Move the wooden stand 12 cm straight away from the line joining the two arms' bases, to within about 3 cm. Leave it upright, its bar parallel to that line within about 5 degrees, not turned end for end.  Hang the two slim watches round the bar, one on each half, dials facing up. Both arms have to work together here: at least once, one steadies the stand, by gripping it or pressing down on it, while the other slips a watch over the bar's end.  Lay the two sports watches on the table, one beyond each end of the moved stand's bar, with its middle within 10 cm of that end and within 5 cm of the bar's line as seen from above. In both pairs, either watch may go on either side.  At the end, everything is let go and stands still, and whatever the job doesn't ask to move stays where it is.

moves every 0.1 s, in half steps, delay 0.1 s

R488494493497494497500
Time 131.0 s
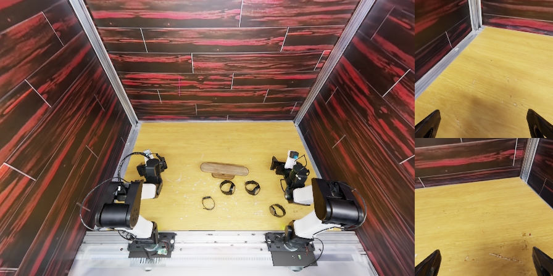C552 R603699373510528595599505488096 L422703372460540582591504542096

R478490485496486493500
R457480469490474484500
R440474457486464477500
R424478451481456474500
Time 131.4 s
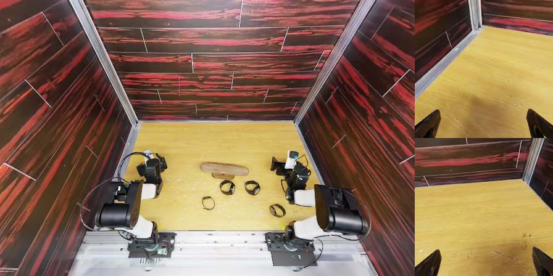C552 R600694371505528596600500495096 L422703372460540582591504542096

R413494449474452471500
R411514450468450471500
R410516454466450469500
R410506461470450470500
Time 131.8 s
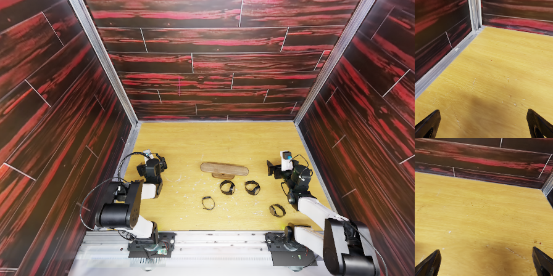C552 R587690364487536592597487519096 L422703372460540582591504542096

R408498463474450469500
R409498465474452469500
R409498467476452469500
R412496468476454469500
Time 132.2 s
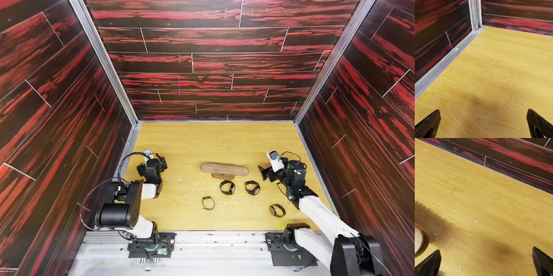C552 R572688360470548583587478544096 L422703372460540582591504542096

R414496470478454468500
R417498471478456468500
R419500475477456467500
R420500477479458466500
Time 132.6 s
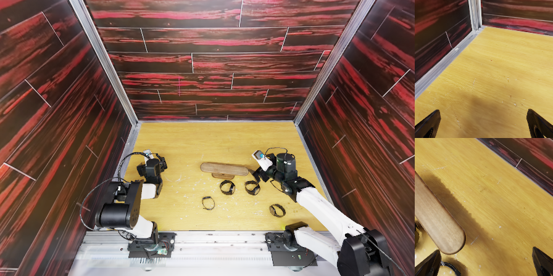C552 R557685357459560568569472566096 L422703372460540582591504542096

R421500481482458467500
R422502484482456467500
R423504488482456467500
R428506493482458469500
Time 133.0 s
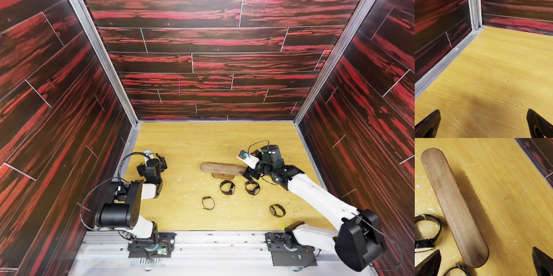C552 R542684357454572553548470583096 L422703372460540582591504542096

R438508493485462473500
R452510491485468475500
R472508488489478482500
R477504489490480486500
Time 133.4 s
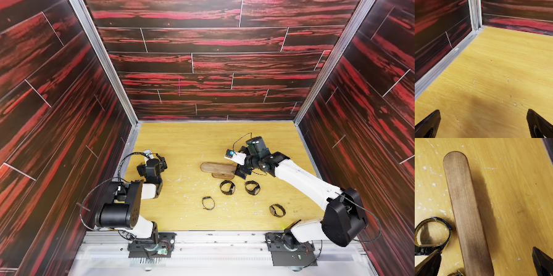C552 R533685358455580540530471591096 L422703372460540582591504542096

R479504491493482487500
R474502494493482487500
R474502494493484489500
R478502493491484490500
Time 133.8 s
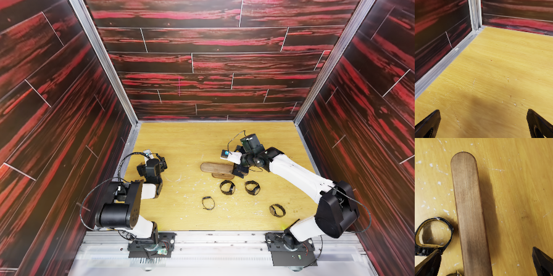C552 R530686358456583535523472593096 L422703372460540582591504542096

R482500492494486491500
R482500492494486491500
R481502490492486492500
R485502491494488493500
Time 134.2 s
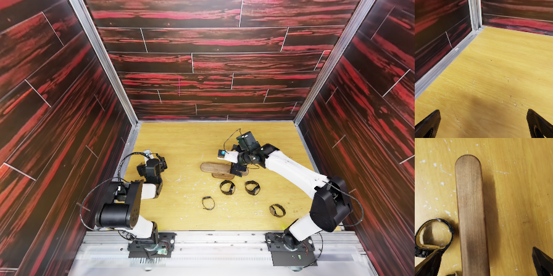C552 R527686359457585532517473595096 L422703372460540582591504542096

R489502490495492495500
R495500487495494497500
R495500487495494497500
R495498489496494499500
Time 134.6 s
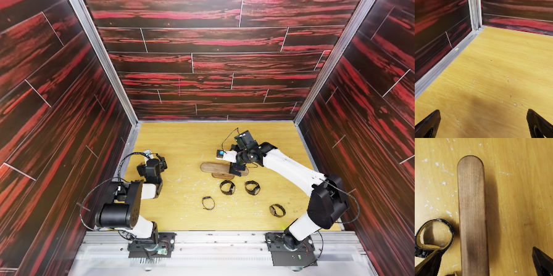C552 R527686359458585531515473595096 L422703372460540582591504542096

R494498491496494499500
R494498493
R494500493
R496502493
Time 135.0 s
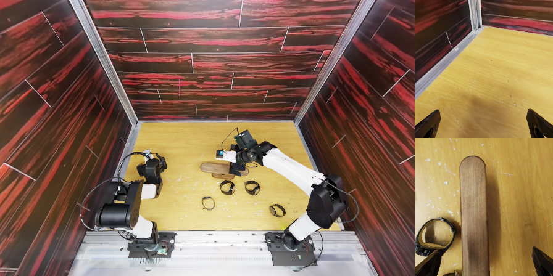C552 R526686358458586529513474596096 L422703372460540582591504542096

R499502496
hold
hold
hold
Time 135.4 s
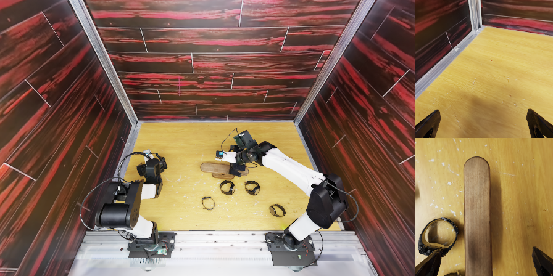C552 R526686357458586528512475596096 L422703372460540582591504542096

hold
R493516504501500504500
R483532506502498510500
R473558509504496516493
R467580510503494520493
R468570512503494520495
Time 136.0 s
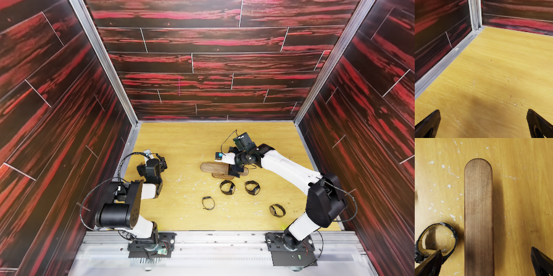C552 R524694357453585526511476597089 L422703372460540582591504542096

R466560519506494523500
R467552523511494526500
R472552519509496520500 L511500493495506503500
R477554514507498513500 L521500486491510506500
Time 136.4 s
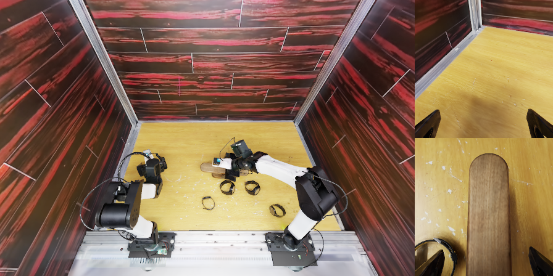C552 R519705358446580524509477597088 L422703372460540582591504542096

R485530514506502509500 L543500475480522511500
R490510511506502509500 L559504463471530517500
R496500507504502507500 L564516451464534521500
R499500502501502506500 L564528443456536523500
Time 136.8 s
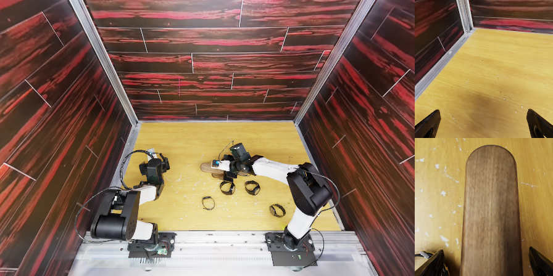C552 R517708360443578526510475596088 L430698370468541585595511531096

R504506499 L561538439453536526460
R506506499 L561538437451536527460
R504506499498504500460 L561534439451536527460
R502502500500504500460 L560524444453536526475
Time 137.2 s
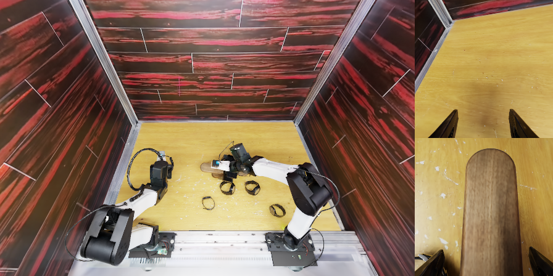C552 R517709360442578526510475596069 L441701363478554581596525509047

R500498502500502500465 L558518444457536527485
R504502499500502500485 L558518442457536527500
R504502499500502498485 L555518439457536527500
R503502497500500498486 L551516442457534527500
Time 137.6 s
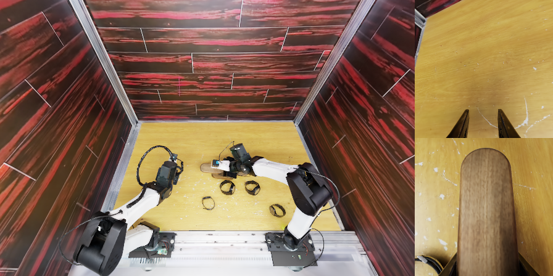C552 R517709360442577527511475596049 L452702356487566574592535484033

R505488497 L550512442460534529500
R505474497 L549512440460534529500
R506464523500498498490 L549516438458534529500
R504454549500494498490 L546520437458532531500
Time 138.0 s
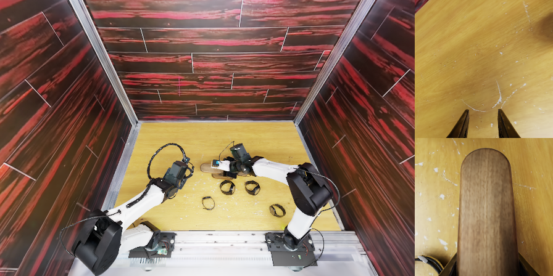C552 R517708360443578525511476597049 L463701350493576565583541461033

R499456581502492501490 L537518441462528528500
R492464599507488504490 L528516448465526525500
R491476597507484504490 L521514453468522522500
R490480566505482505490 L511512462476516518500
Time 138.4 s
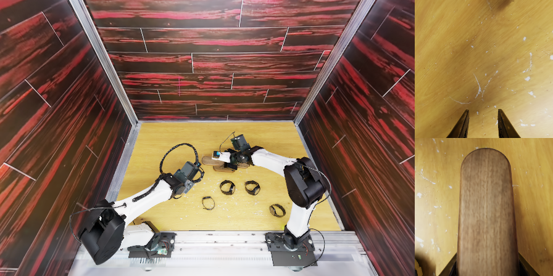C552 R519706373444579525511477597049 L471702344494584554572542444033

R487476565505482505490 L515510461476518518500
R485472572506480507490 L517508461474518519500
R481470589506480507490 L527506460474522519500
R487472573508482506490 L518508465477518516500
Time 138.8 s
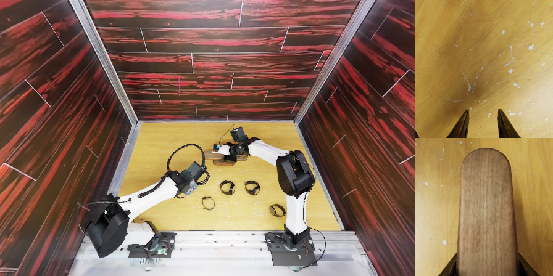C552 R518707385443579521506478597049 L476702341494588548564540434033

R493478537506486507490 L522508457472522519500
R491484504503488505490 L531508451469526524500
R487486499504490507490 L546506445464534528500
R486490503504490507490 L545508439462536528500
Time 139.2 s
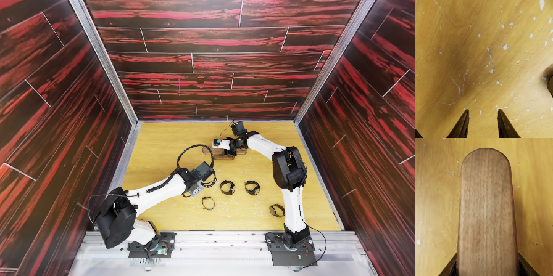C552 R519707390443580520504478597049 L485702337494592540552537423033

R486490503504492507490 L517508451469524524500
R484494504506492507490 L508508451469522524500
R484494504506492507490 L507506453471522524500
R487496505506492507490 L515506453471522524500
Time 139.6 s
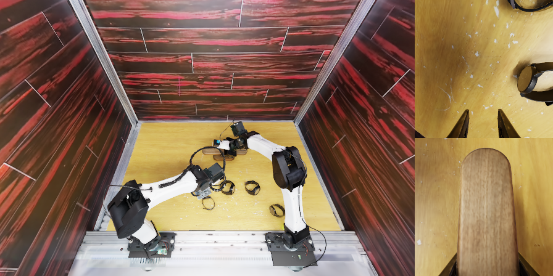C552 R519708389443580520503478598049 L492702332491595530539531413033

R487492507506492507490 L504506460476518520500
R487494507506494507490 L497506464478514520500
R487494505506494507490 L494504467480512519500
R487496505506494507490 L498504467480514519500
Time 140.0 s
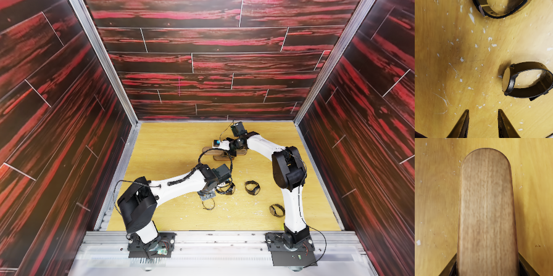C552 R519708389442579520503477597049 L496702329489597524531526408033

R489496505505494505490 L496504468482512517500
R491496504503494505490 L492504469482512517500
R491498504503494503490 L493502471483512516500
R491498504503494503490 L495502470484512518500
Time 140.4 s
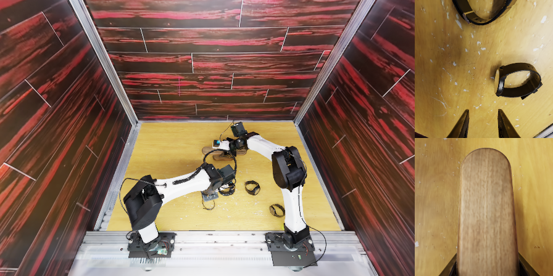C552 R519708390442579520503477597049 L499702327488597520525522406033

R491498504503494503490 L491502473485510516500
R493498504 L484504477487506516500
R495498503 L479504481489504515500
R497498503 L479502483489502513500
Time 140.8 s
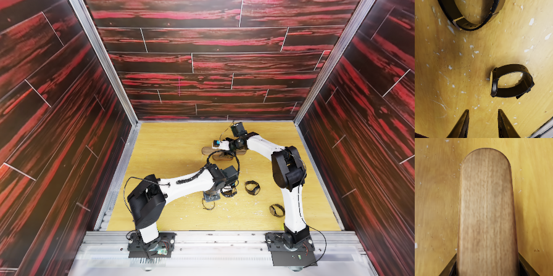C552 R518708390440577520501476597049 L500702326487597518522521405033

R499498504 L479502483489502513500
L479502483491502513500
L482502486492502510500
L485502489494502508500
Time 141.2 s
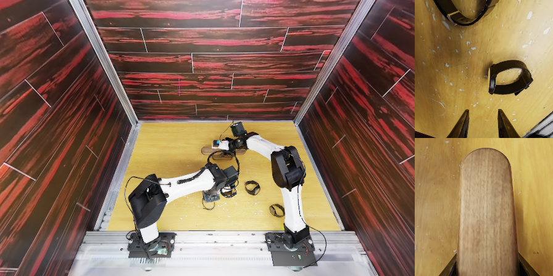C552 R517709390439577519500476597049 L499703325483597515521519404033

L492502494497502505500
L497500497
hold
hold
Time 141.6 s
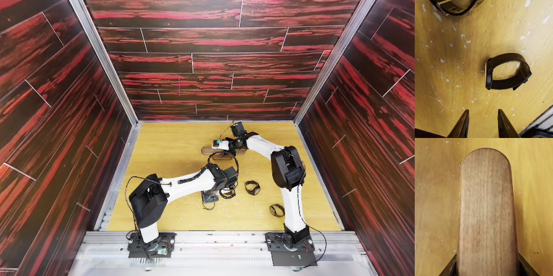C552 R517709390440577519500476597049 L497703324481597514519517403033

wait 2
R500500500 L510514500500502500500
R500504500 L516530498500506500500
L517550502502508500500
L516564508501510498500
L507568511501508498500
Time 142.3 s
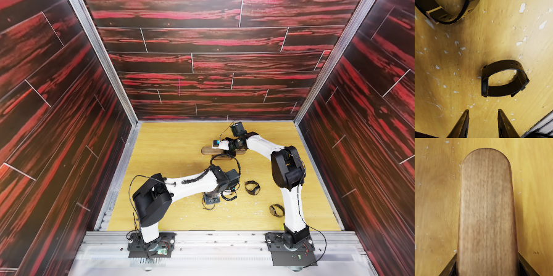C552 R518709390440577519500476597049 L499708323481597514516517403033

L506564515
L505542513
L505524511
L500512508
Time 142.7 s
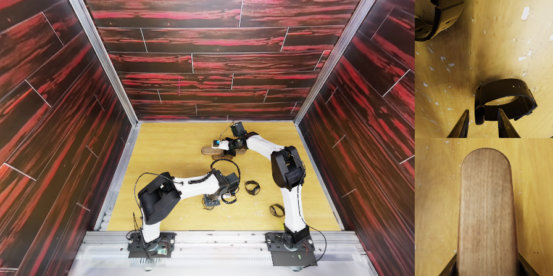C552 R518709390440577519500476597049 L501715324482597514513517402033

L496510507
L493510504502498500467
L491510504502498500467
L493508504502498501488
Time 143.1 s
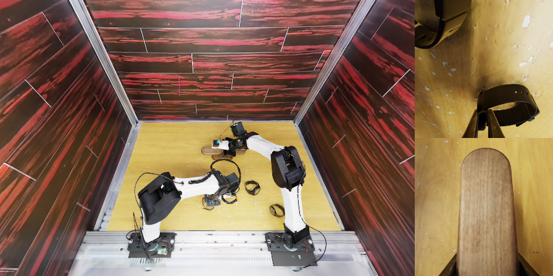C552 R518709390440577520500475597049 L501715324483597515512517402008

L493506504502498501493
L493506504500498502492
L493506504500498502492
R500504498 L493488504
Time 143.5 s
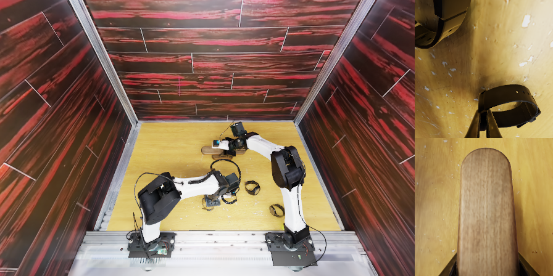C552 R518709391440577520501475597049 L501715324483597515512517402008

R501504498 L493468504
R501504498 L489446513496498493492
R501504498 L487424522492500485492
R501502498 L489416538490502467492
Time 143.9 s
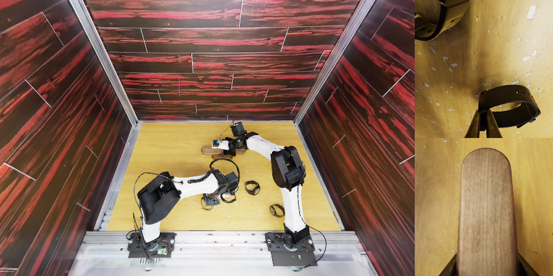C552 R518709391440577520501475597049 L499713326482598513514515402008

R501502498 L492418543486504454492
R501502498 L493434545486510446492
R501502498 L495450545490514443492
R501502498 L500462543498520441492
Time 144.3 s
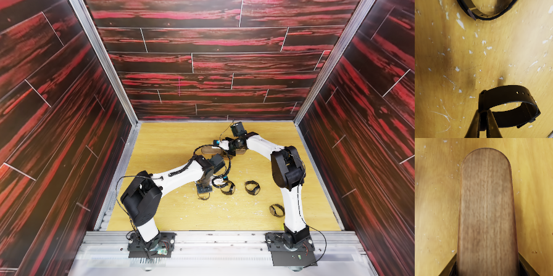C552 R518709391440577520501475597049 L493704336503600508520507402008

L505464546505524439492
L513460552515526436492
L516456558523528436492
L517454560532530438492
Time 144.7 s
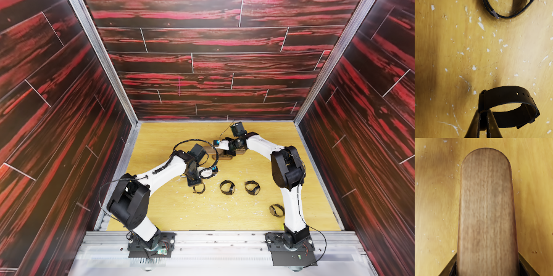C552 R518709391440577520501475597049 L488703343526596508516504401009

L517454562536532439492
L519452561544534444492
L520448565549534447492
L520446563553536450492
